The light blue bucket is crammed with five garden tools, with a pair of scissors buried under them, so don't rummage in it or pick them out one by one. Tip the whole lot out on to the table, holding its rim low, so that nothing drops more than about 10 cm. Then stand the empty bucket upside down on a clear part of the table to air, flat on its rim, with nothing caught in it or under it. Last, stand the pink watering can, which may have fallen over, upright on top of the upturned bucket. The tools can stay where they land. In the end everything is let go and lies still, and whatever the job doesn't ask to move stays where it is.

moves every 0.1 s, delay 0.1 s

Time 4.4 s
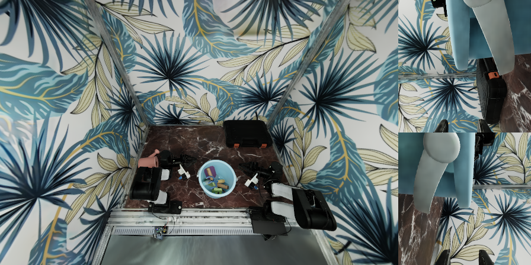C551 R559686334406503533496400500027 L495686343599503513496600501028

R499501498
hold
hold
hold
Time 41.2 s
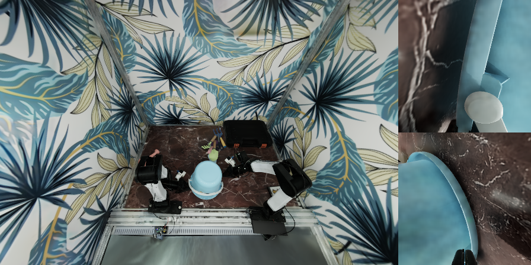C551 R539721332422562491562578505004 L487725312593537495537408513011

R493504499 L503503509504501501500
R492508499 L501503509504500501500
R492512498 L500503509504500501500
R496516498 L500503509505500501500
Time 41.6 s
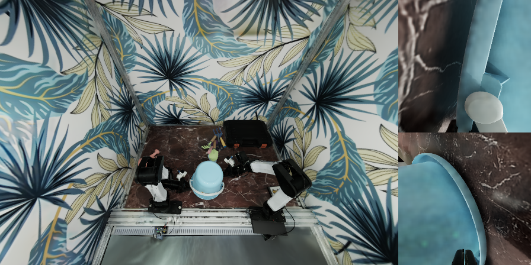C551 R537720332421561491561579507004 L488725311593536495537408514011

R499519497 L500503509505500501500
R500518497 L500503509505500501500
R500517498 L500503508504500501506
R500517497 L500502507504500501507
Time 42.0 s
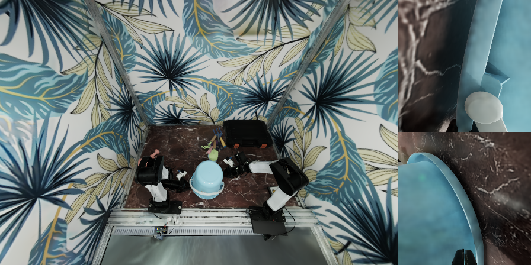C551 R536723332421561491561579507004 L488725313593537496537408512012

R501516497 L500502505503500501505
R502515497 L500502503
R501512497 L500502502
R501511497 L499502501
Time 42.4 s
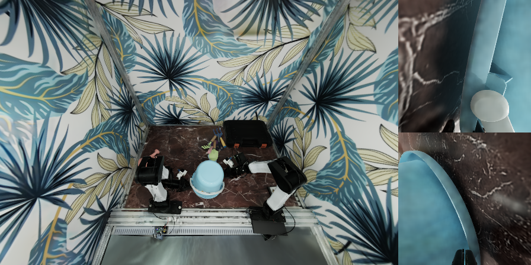C551 R536725332421561491561579507004 L488725314593536496536407511016

R502510497 L499502500
R502511496 L499502500
R502511496 L499502500
R502510496 L499502499
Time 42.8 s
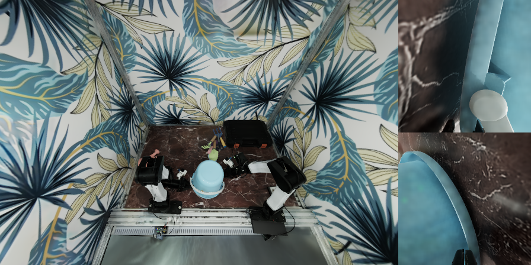C551 R536725332421560492560580507004 L488725314593536497536407510016

R503509496498500497500 L499502500
R503509496498500497500 L499502500
R504508496498501496500 L499502500
R504507496498501496500 L499502500
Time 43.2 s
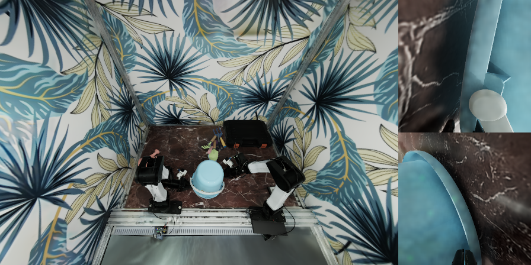C551 R535725332420559491559581508004 L488725314593536497536407510016

R504507496498501496500 L499502500
R504507497498501496500 L499502499
R504507497498501496500 L499502500
R504507497498501496500 L499502500
R504507497498501496500 L499502500
R504507497498501496500 L499502499
R504507497498501496500
R504507497498501496500
R504507497498501496500
R504507497498501496500
R504509498498501496500 L499500496500501500500
R504510499498501496500 L497500493500502500500
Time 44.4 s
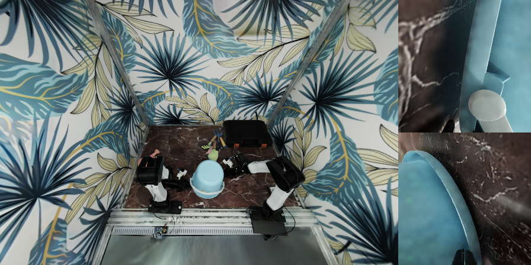C551 R535725332420559491559581508003 L488725314593536496537407509016

R504510499498501496500 L494499488500504500500
R504511499498501496500 L490498482499504500500
R506511500498501496500 L487497480498504500500
R508511501498502495500 L486496479498504500500
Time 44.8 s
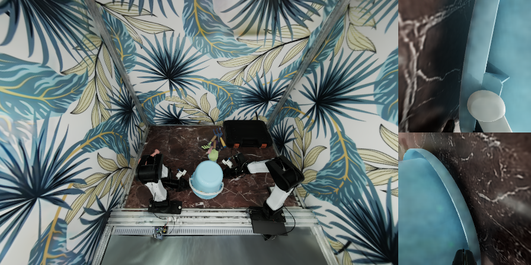C551 R534725331419557489557582509003 L486725313593536496537407507016

R510511503499503493500 L490496481498504500500
R510511504499504493500 L491496484498503500500
R503499504 L493495487495500499500
R503499504 L493494491494499498500
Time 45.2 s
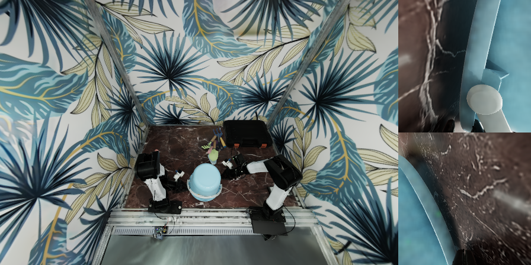C551 R535728330421561488560579506003 L481726310592539494539408503016

R503499504 L496493493494498498500
R503499504 L496493496494497497500
R503499504 L495492497495496497500
R503499504 L496492498494496497500
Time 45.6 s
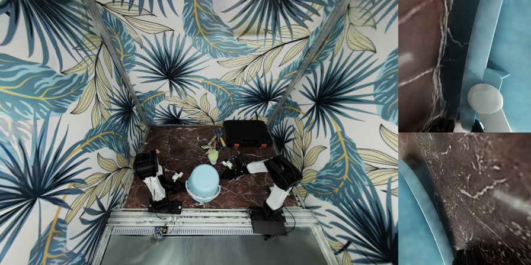C551 R535728330421561488560579506003 L479726309592540494540408504016

R503499504 L499491498495496497500
R503499504 L502491498495497496500
R502499504 L503491498495497496500
R502499504 L503491498495496496500
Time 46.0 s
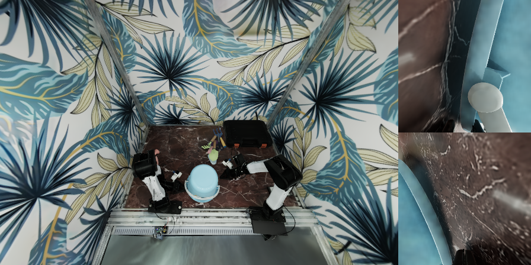C551 R536728331421561489561579506003 L478726309591540494540409504016

R501499504 L503491498495496496500
R501499504 L503492499495496496500
R500499503 L503493499496497496500
R500499503 L503494500497497497500
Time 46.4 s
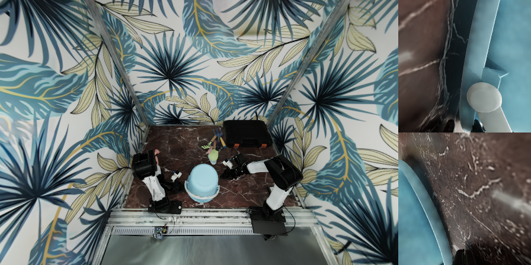C551 R536728331422561489561579505003 L478725309592539494540408506016

R500499503 L503495501497497497500
R500499503 L502496501498498498500
R500499503 L501497502
R500499503 L501498502
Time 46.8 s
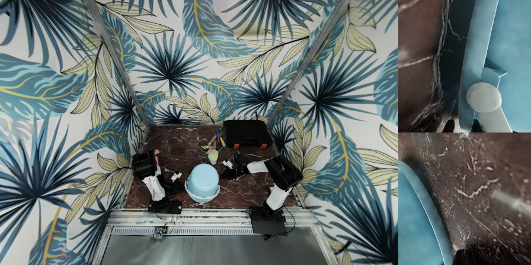C551 R536728331422561489561579505003 L479724308593537494538408509016

R499499502
R499499502
R499499502
R499499502
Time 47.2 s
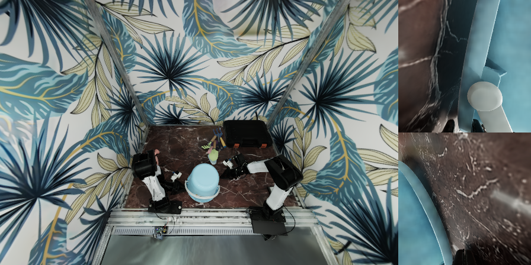C551 R536728331422562489561579505003 L479723309593537495537408510016

R499499502
R499499502
R499499502
R497494500502496498512
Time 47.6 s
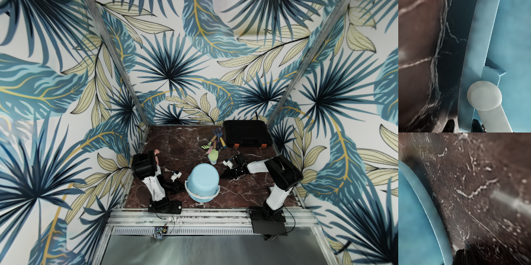C551 R536728331422562489561579505003 L479723309593537495537408510016

R494489497502493495512
R491489493502490493507
R489489488501487493500
R486489484500485495500
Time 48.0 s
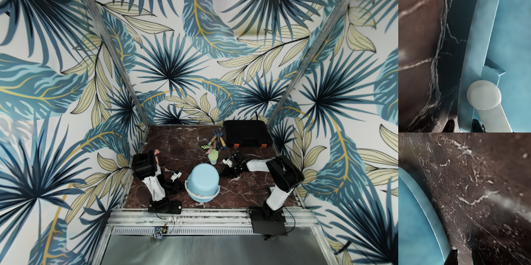C551 R537727333430570489570571509014 L479723309593537496537408510016

R484488482500485498500
R484488482499486501500
R484488483497489505500
R484487485497491508500
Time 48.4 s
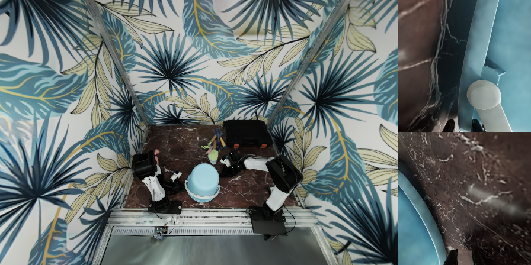C551 R536727332439578486577562517015 L479723309593537496537408510016

R484487487496493510500
R483487488496493510500
R483487488496493510500
R483487488496493510500
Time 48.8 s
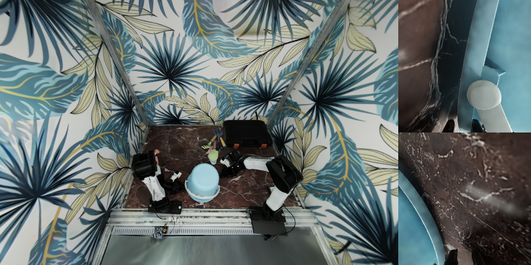C551 R537727332440579486577562518015 L479723309593537496537408510016

R483487489497494511500
R485488491497495511500
R487489493497497510500
R490491495497498508500
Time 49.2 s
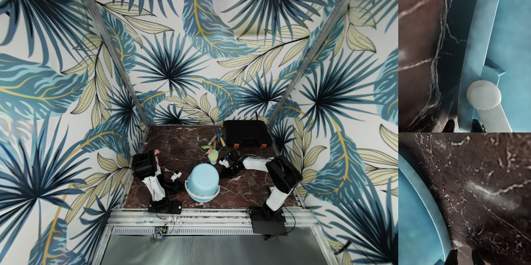C551 R535726329438577482574564520015 L479723309593537495537408510016

R492493497498499506500
R495495498498499504500
R497497499
R498498500
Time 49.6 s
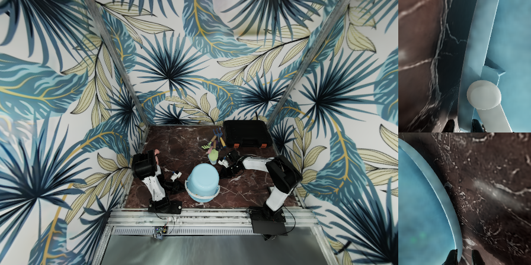C551 R533724328435573480570568520015 L479723309593537495537408510016

hold
hold
hold
hold
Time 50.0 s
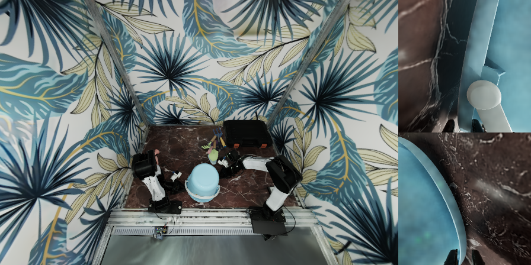C551 R532724329434572479570569520015 L479723309593537495537408510016

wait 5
R498503498
R495504497
R495504498
R495505500
R496507501
R496507501
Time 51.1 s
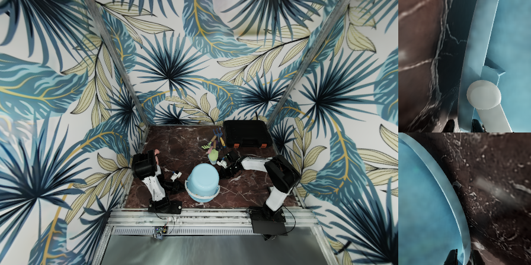C551 R530725327434572478570569519015 L479723309593537496537408510016

R497507501
R498507501
R498507501
R499508500
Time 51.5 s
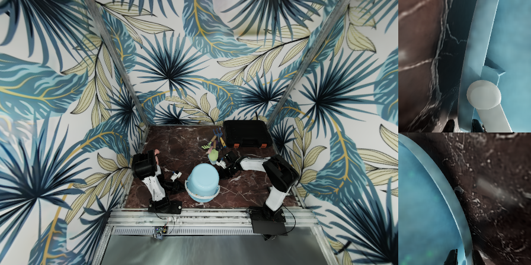C551 R528726327434572478569569520015 L479723309593537495537408510016

R500507500501502499491
R501505500501501499491
R502505499
R502504498
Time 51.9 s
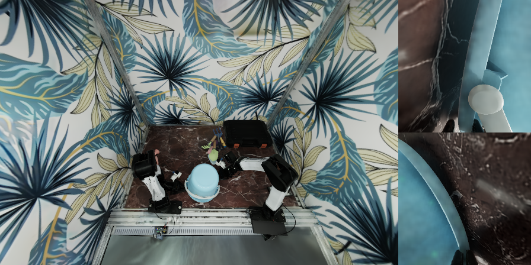C551 R528727328434572479570569520005 L479724309593537495538408510016

R502504499
R502504498
R502503499
R502503499
